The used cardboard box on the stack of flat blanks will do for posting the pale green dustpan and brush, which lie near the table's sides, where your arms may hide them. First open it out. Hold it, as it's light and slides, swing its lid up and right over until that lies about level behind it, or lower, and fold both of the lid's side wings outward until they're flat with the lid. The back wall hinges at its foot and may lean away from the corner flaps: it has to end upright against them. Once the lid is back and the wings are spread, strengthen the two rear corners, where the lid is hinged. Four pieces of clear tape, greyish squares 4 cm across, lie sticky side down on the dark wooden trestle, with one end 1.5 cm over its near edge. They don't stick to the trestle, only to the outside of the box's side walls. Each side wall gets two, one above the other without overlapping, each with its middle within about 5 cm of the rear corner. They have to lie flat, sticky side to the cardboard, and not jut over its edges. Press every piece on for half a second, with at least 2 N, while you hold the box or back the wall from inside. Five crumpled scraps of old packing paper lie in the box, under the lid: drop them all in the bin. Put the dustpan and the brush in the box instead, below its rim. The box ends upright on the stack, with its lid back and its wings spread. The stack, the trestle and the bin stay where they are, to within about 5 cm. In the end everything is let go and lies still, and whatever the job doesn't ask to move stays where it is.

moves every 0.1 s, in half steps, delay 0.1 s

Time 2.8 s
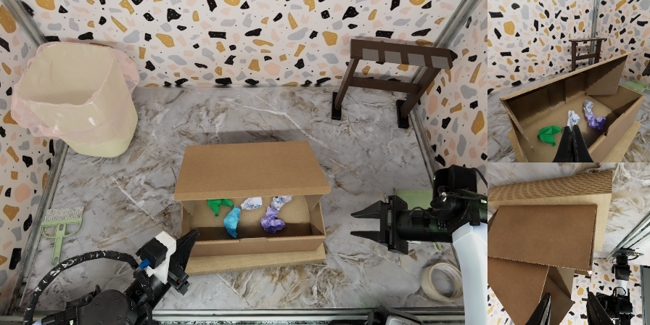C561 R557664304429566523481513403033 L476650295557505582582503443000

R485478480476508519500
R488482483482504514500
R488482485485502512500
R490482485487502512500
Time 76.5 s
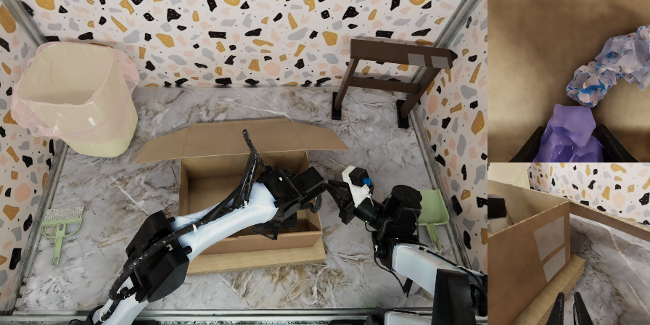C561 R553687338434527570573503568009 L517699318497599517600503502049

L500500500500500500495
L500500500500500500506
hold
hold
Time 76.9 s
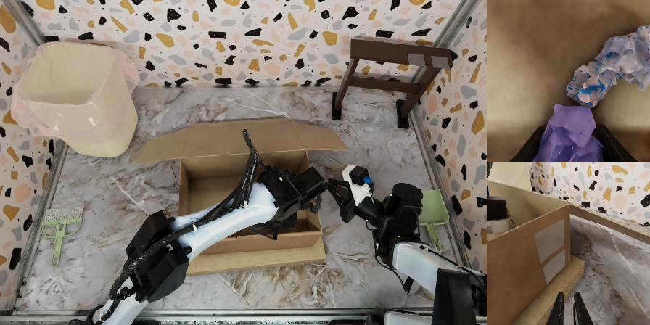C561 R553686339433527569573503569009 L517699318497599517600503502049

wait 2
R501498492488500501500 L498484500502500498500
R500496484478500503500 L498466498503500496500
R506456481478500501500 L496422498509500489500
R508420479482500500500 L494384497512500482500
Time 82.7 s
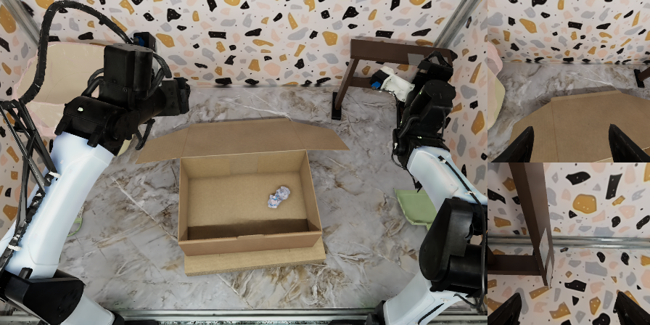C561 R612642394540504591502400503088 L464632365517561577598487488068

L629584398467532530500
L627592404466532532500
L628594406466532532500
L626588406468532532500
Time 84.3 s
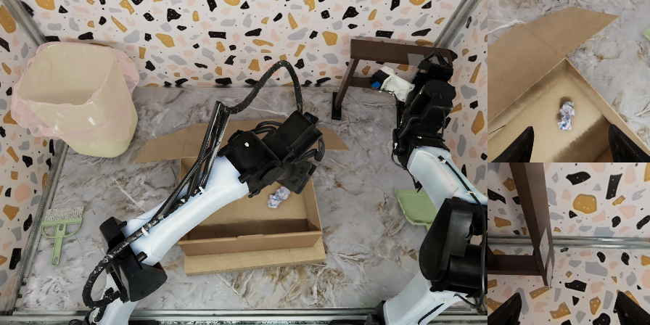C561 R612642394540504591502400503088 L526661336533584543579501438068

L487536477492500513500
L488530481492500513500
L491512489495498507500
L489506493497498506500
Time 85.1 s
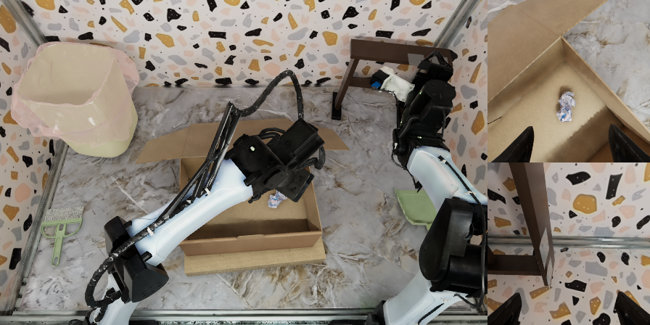C561 R612642394540504591502400503088 L524666333528588538578503437068

L500494504
L500494502
hold
hold
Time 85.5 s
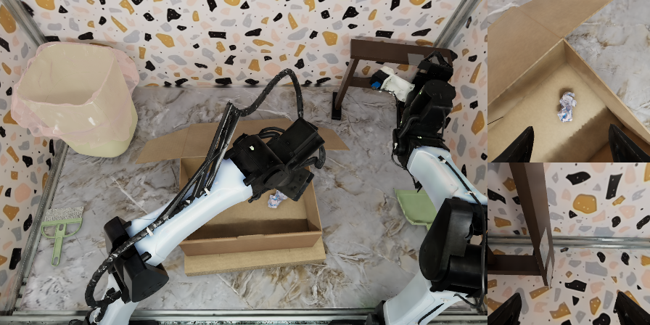C561 R612642394540504591502400503088 L524665333528588539578503438068

hold
R502504514 L516502514511500489500
R503508526 L529504527521500477500
R507514543 L523536523525498473500
R509524559 L514542518530500468500
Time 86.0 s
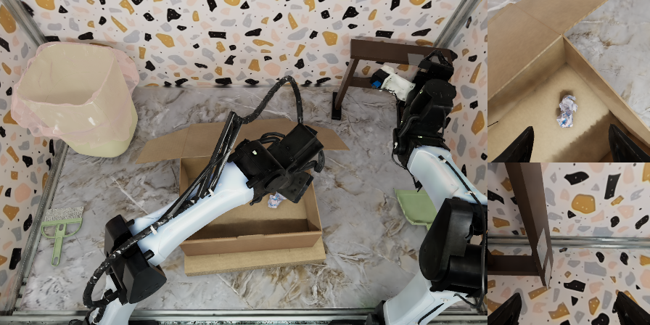C561 R612640395540503591502400502088 L525672334527587540579504438068

R509542561 L508546515527500471500
R507550558496500500500 L512550515523500475500
R505546544 L518542518518502480500
R504536534 L516542514512502486500
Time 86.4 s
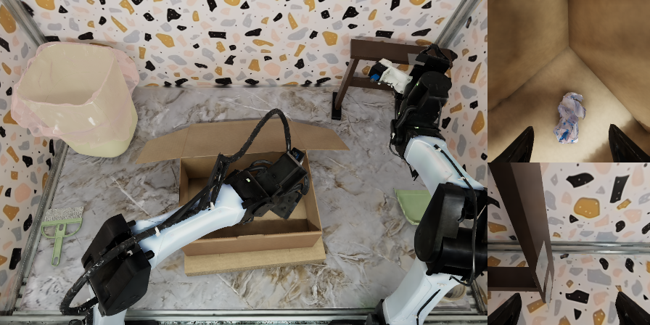C561 R613644402541503591502400502088 L522690332530585544579504439068

R503530526 L516526512511502489500
R503526526 L511528511507502491500
R503524524 L504536503504502498500
R503526524 L498542500
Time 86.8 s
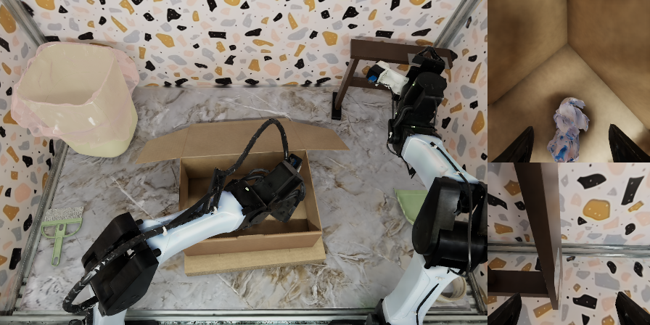C561 R613647404541505591502400504088 L523695333533582547579503439068

R502520520 L498532498
R500516518 L498520500
R500510516 L502508502502502500495
R502510516 L502506502502502500495
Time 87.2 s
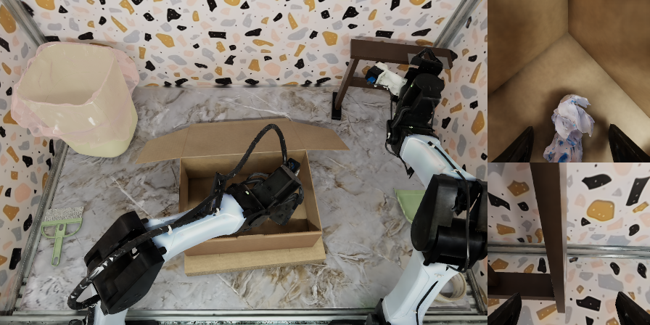C561 R614649405541505591502400504088 L522699333533583546579503439067

R502512516 L502506502502502500491
R500512516 L502506502502502500491
R499512512 L502506502502502500491
R501506506 L500506500502502500491
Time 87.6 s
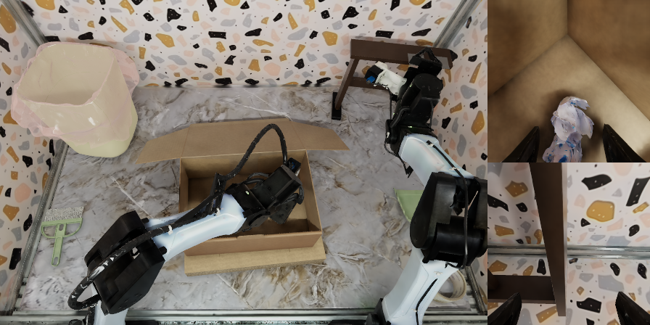C561 R614650406541504591502400503088 L523699333533582547579503439055

R498498502 L498506498500502500491
R498494502 L498504498500502500491
R498494500 L500500500500500500491
R498500500 L500500498498500500491
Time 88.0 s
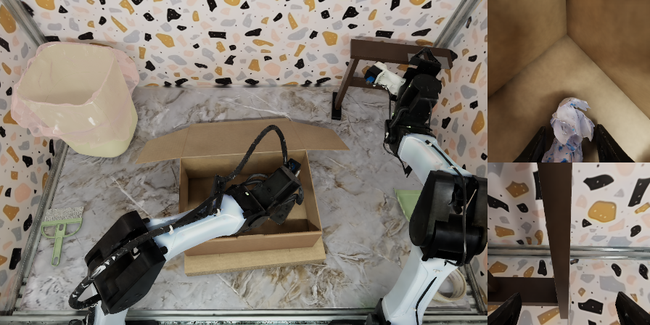C561 R614650407541503591502400502088 L523700333533582547579503438042

R498504500 L498502498498500500491
R500504500 L498500498498500500491
L498502498498500500491
R498504500 L498502498498500500491
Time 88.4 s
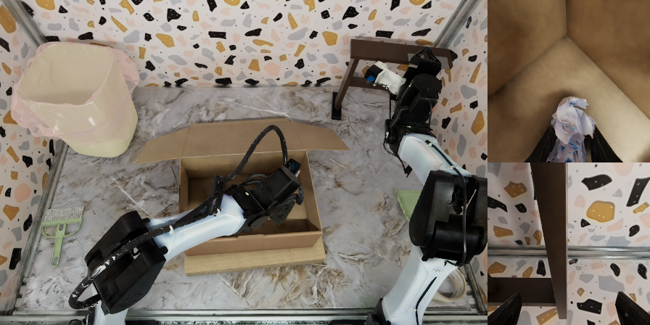C561 R614650407541502591502400502088 L523700333534582547579503438030

R498504500 L498500498498500500491
L498502498498500500491
R500504500 L500502498498500500491
R500504500 L498502498498500500495
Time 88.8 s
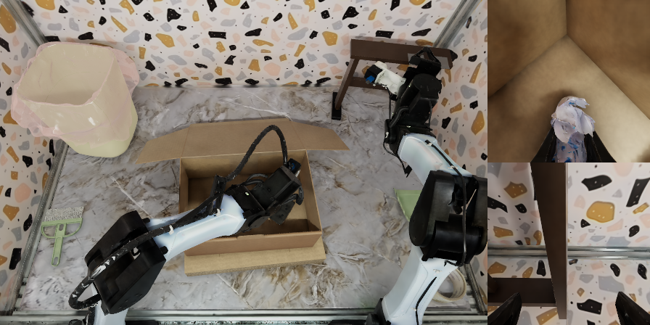C561 R614650407541502591502400502088 L523700333534582547579503438024

L498502498498500500495
L500500498498500500495
L498500498498500500506
hold
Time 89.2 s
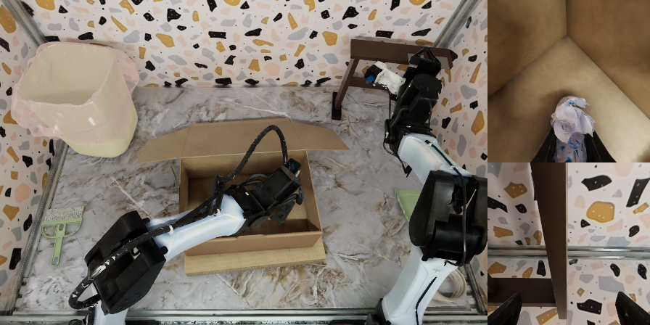C561 R614650407540502591502400502088 L523700333534582547579503438024

hold
hold
R500504500498500500460 L489490493497500506500
R500504500498500500460 L480480486493500511500
R500504500498500500460 L474444481490500515500
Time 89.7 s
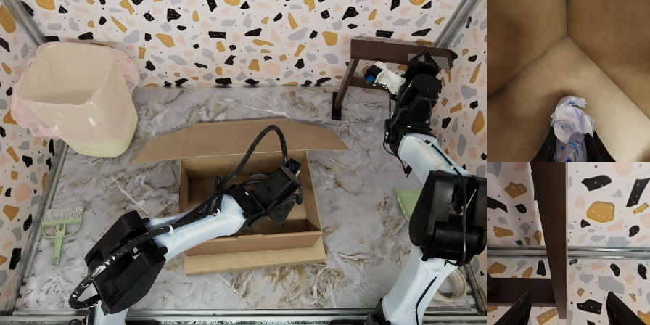C561 R614650407540502591502400502059 L523700333533582546579503438024

R500504500498500500460 L471406479490500515500
R500504500498500500461 L476352485493500511500
R500502500498500500480 L483312492
L480286504508498497500
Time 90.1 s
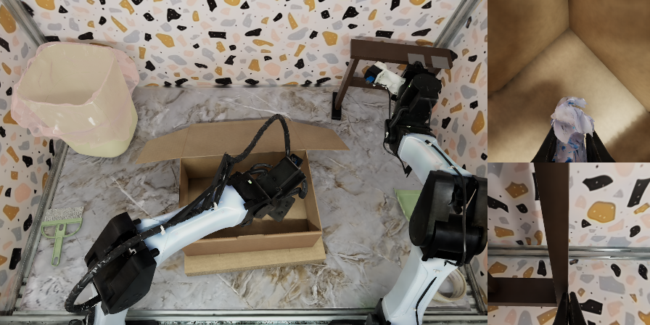C561 R614650407540503591502400502000 L520689331526588540578505437024

L469286514513494492500
L434312534519488492500
L404342552523482491500
L367378566526476495500
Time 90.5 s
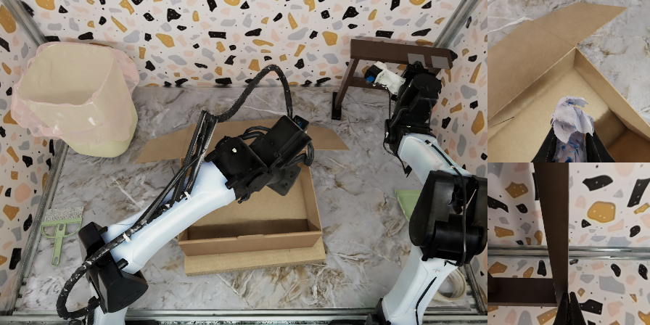C561 R614650407540503591502400502000 L518658335531583546580503440024

L354384574530474494500
R500490500 L347384571534474494500
R500478500496500500500 L347390567534474494500
R498462482 L351398566532474496500
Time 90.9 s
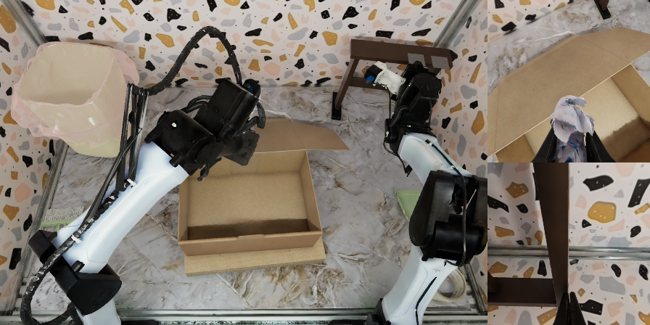C561 R614650407540504591502400503000 L495645347525578557588506453024

R494446464502500502500 L355402570534474496500
R478450420499496506500 L358400572534474496500
R466458383495492511500 L357394570536476494500
R432478373483480524500 L360382571537476491500
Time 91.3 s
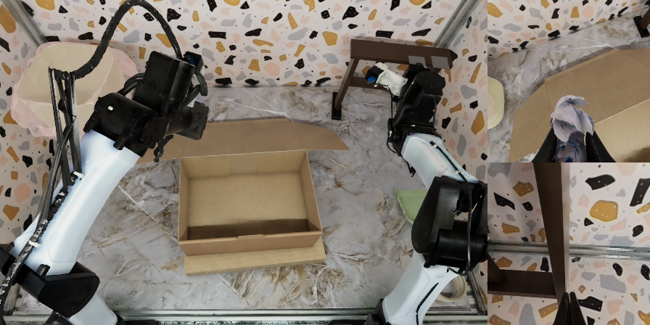C561 R613649402540510591504401509000 L470637358514574566595509469024

R406492388472468538500 L362370571541476491500
R378506406462458551500 L362368577545478491500
R360526412453450558500 L365392583543478493500
R353534413447446563500 L360424593540476495500
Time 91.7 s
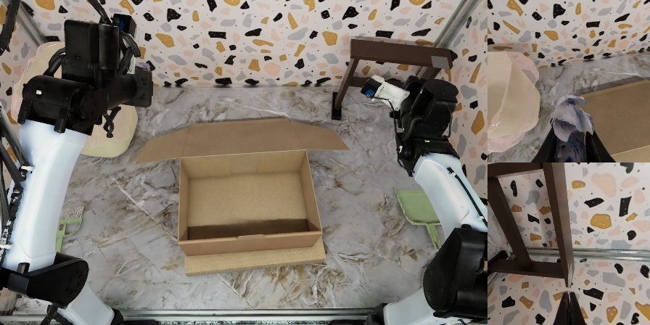C561 R599645386523526594518404522000 L444622368504562578599509488024

R351522413447446563500 L359438598542476497500
R353500413451446564500 L354446596542476497500
R352486409455446564500 L352448592544476499500
R352482407455446564500 L363458585540478499500
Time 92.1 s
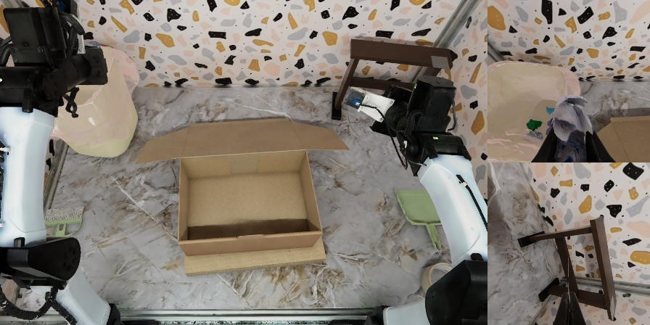C561 R577648376488550586535422551000 L417621380492555583600507505024

R352484407455446564500 L376468577538480501500
R352484409455446564500 L403472566532484502500
R357486413455446564500 L420468556531488502500
R359490416453444564500 L445466543525492503500
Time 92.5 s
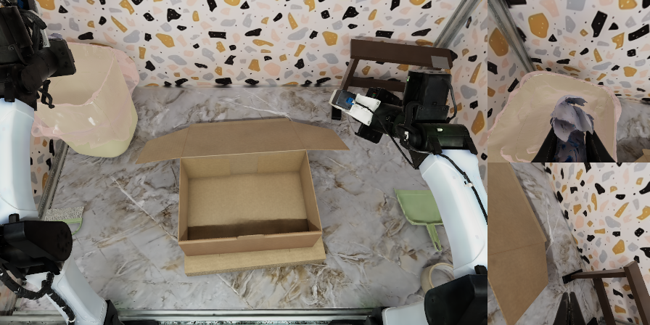C561 R556644365452556568539444574000 L396624389481549585598505519024

R360496422451444562500 L460460535525494503500
R362498424449442563500 L479446525525496505500
R366492425451444560500 L492438517525498505500
R379490430456448556500 L496436515525500505540
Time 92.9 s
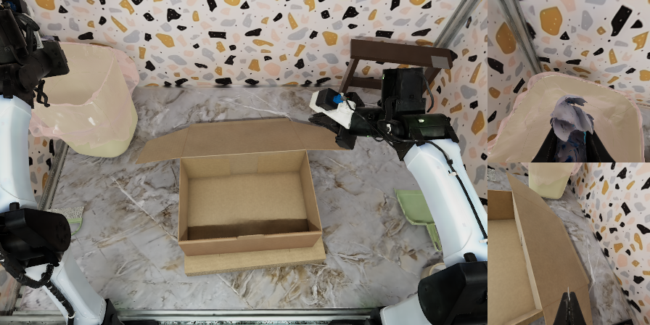C561 R535644356422549539529472592000 L390628393479549584597504522024

R392488437460452551500 L496440515523500505540
R411490448469460542500 L496442515523498505540
R428496458474466535500 L496442515523498505524
R450504468479476525500 L495450513521498506515
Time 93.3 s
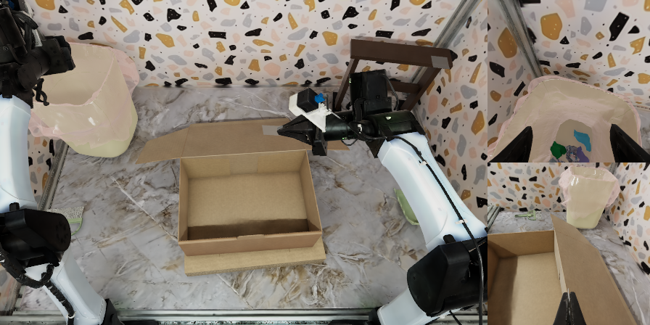C561 R517643348407535513512494599000 L390626393479547586597504522076

R466514472482482516500 L497462508515498504500
R483518480485488512500 L498476504508498503500
R492516485489492507500 L500486502
R497516488491494505500 L500496502
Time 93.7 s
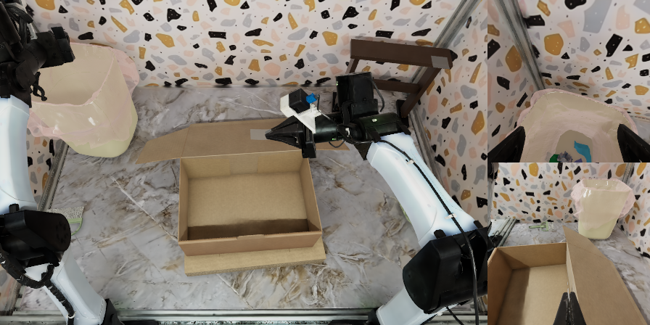C561 R512643346405529505505500600000 L390620395478540589597504522085

R499514490493494505500 L502506500
R499514490493494505500 L500508500
R499514490493494505500 L500508500
R499514492494496503500 L500508500
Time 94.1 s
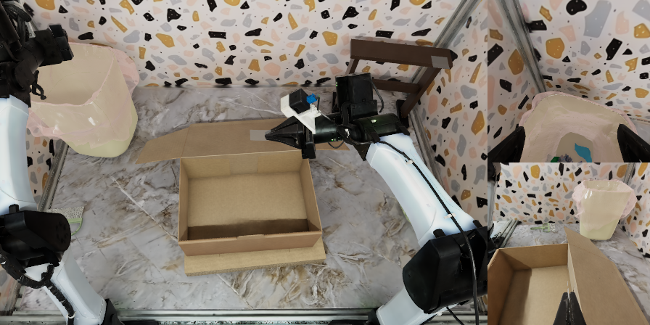C561 R512643345404528504504501600000 L390619395477539589597504523085

R499510494 L500508500
R502504498 L500508500
R500500498 L500508500
R500498500 L502508500
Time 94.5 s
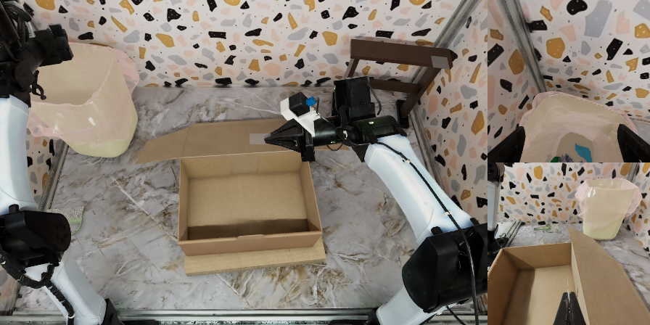C561 R512645344404527502503504600000 L389619395477539589597504523085

L502506500
L500506500
L524500495502514498460
L545494493506526499460
L589490473508546499470
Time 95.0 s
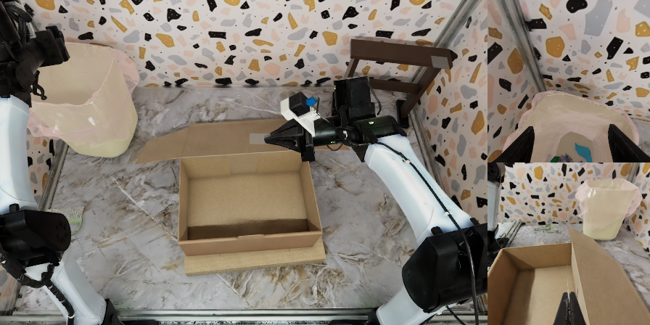C561 R512645344404527502503504600000 L390622395479540589598504522057

L625464449514562498490
L660436422522576499495
L684420409528588499500
L692436402528592499500
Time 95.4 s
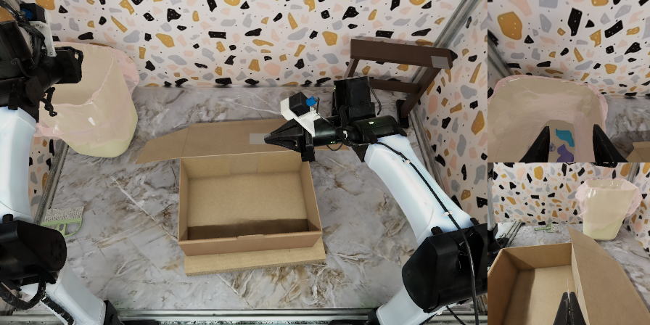C561 R512645344404527502503504600000 L405627389503544590600500496037

L690460403524594497500
L682492402520594498500
L675506398520592496500
L670516393520592496500
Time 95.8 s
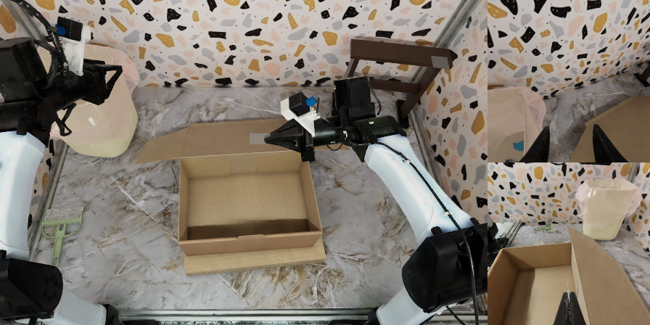C561 R512645344404527502503504600000 L432626376542537583589498455037

L668516389520592496500
L664514388521592493500
L659518384521590493500
L655524383519588492500
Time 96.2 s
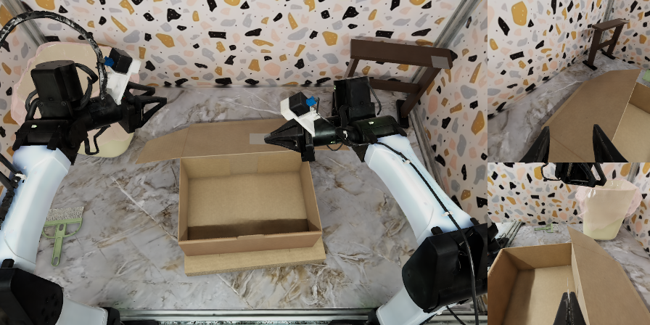C561 R512645344404527502503504600000 L457634363574534558563497422037

L649526383517586490500
L637526401513580490500
L625534420509574491500
L603542451503560494500
